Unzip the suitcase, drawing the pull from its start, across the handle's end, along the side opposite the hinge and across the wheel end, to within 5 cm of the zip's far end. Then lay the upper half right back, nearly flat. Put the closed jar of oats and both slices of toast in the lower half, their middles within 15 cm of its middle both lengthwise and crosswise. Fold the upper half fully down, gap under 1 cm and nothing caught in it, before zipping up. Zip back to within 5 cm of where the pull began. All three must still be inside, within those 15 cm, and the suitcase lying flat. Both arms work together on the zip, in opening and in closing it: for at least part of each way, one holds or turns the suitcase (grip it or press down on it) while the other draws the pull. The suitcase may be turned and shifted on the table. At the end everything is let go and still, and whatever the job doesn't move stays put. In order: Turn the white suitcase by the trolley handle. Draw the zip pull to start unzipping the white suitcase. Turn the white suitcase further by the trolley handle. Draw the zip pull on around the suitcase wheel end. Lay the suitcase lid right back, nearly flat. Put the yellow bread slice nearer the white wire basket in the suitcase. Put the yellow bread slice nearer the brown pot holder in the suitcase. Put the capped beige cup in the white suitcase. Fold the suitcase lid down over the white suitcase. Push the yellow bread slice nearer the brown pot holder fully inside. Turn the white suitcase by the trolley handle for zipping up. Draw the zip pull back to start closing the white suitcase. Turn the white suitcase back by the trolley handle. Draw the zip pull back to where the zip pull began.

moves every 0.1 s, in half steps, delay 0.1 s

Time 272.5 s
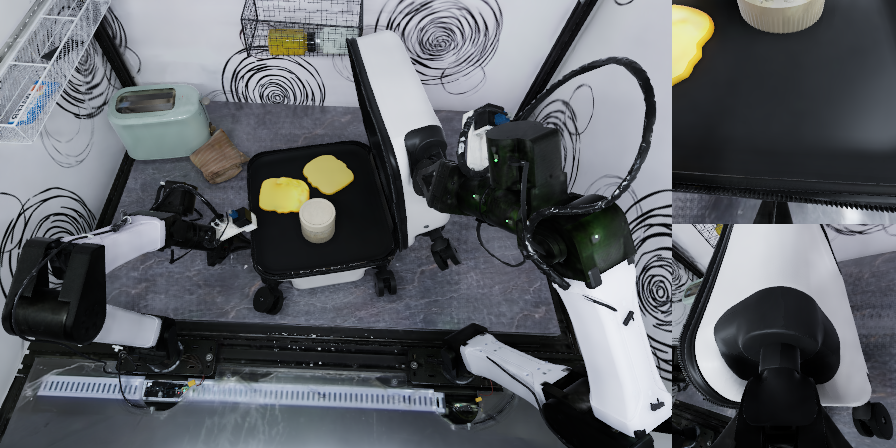C559 R543624342463559571591540514042 L461704354576563516522499402000

R492522510495518482500
R499522512497518478500
R503522514501518476500
R507522516501518476500
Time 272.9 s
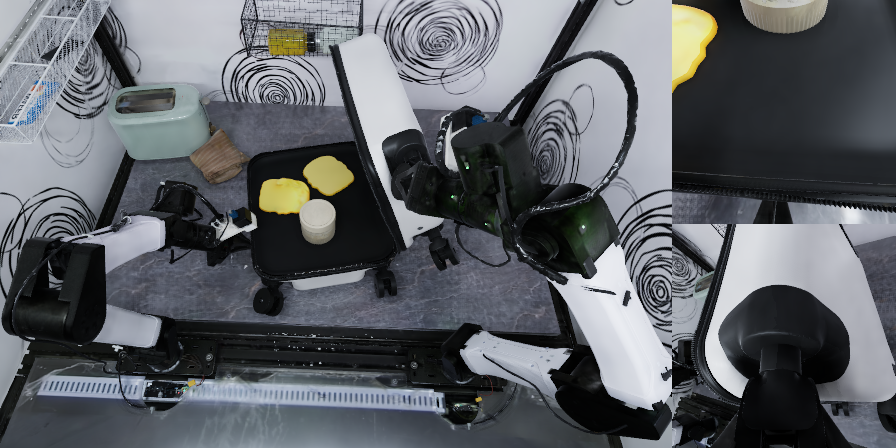C559 R535624340460561568589544513042 L461704354576563516522499402000

R511522518503518474500
R513522519505518474500
R513520519505518474500
R519520521505518472500
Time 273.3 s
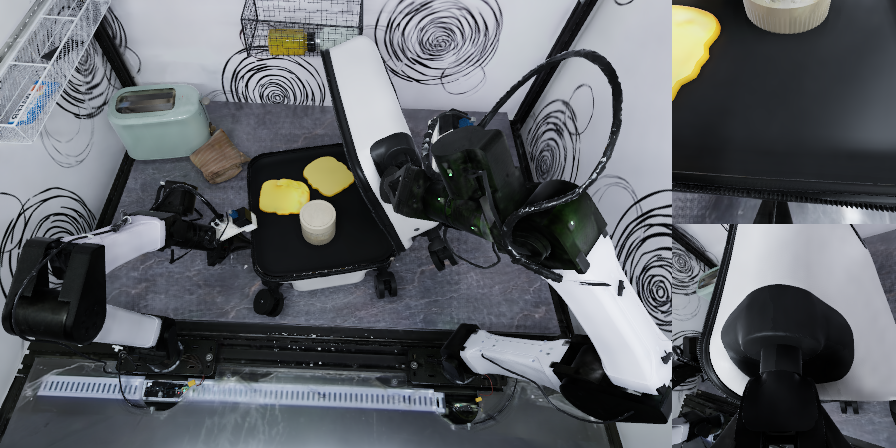C559 R531624339459562567588545513042 L461704355576563517522499402000

R521520523507518472500
R519520523507518472500
R517518523509518472500
R515520525509520472500
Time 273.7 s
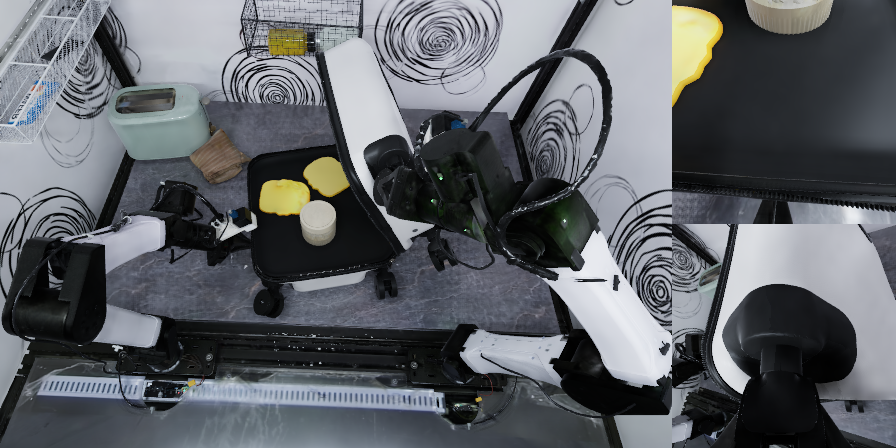C559 R529625338458563566588545513042 L462704355576563517522499402000

R521518527509520472500
R527516529511520471500
R533516530511520471500
R536514532511520471500
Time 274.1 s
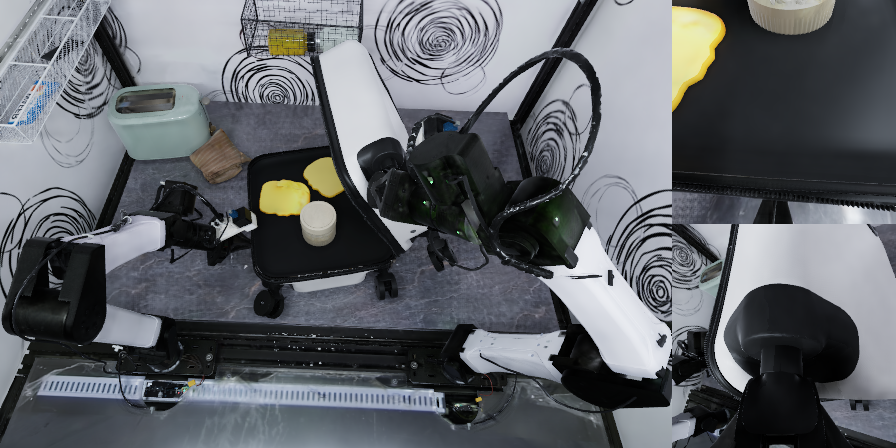C559 R527625337458563565588546513042 L462704355576563517522500402000

R535514530511520471500
R535514530511520471500
R535514530513520471500
R535514530513520473500
R535512530511520475500
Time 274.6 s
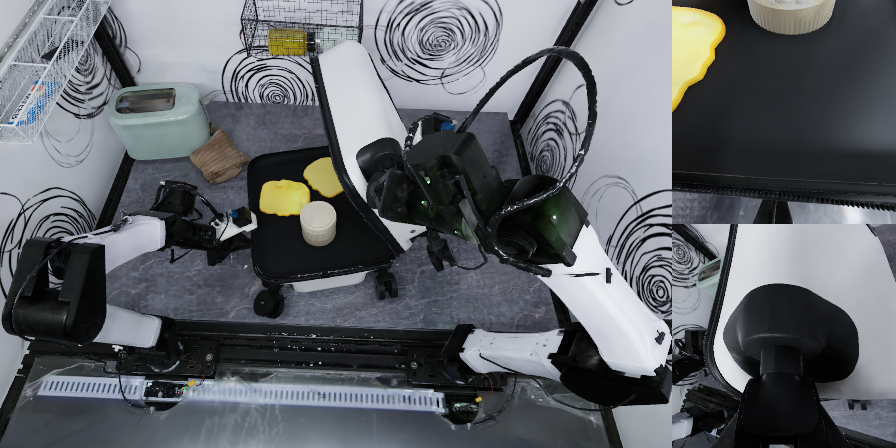C559 R526625337459564565589544513042 L462704355576563517522500402000

R535510528511518479500
R535508524511518481500
R531508525509518484500
R527508523507516486500
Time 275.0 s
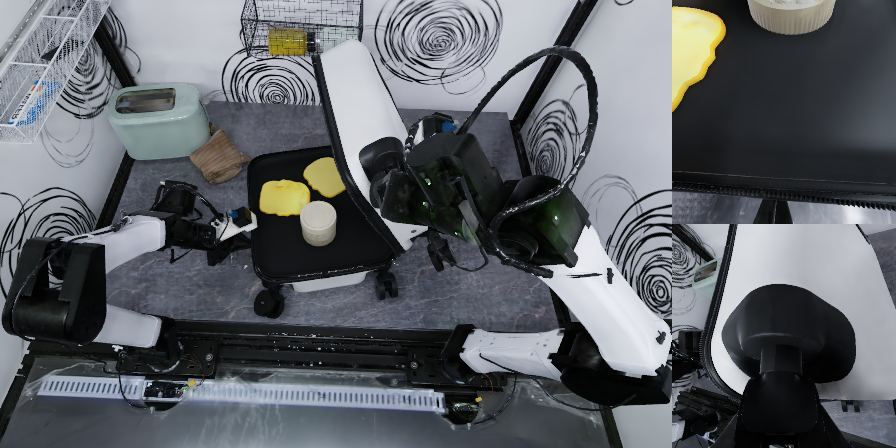C559 R528625338461564567590541514042 L462704355576563517522500402000

R523508521505516488500
R521508519506516490500
R521508519506516490500
R521508519506516492500
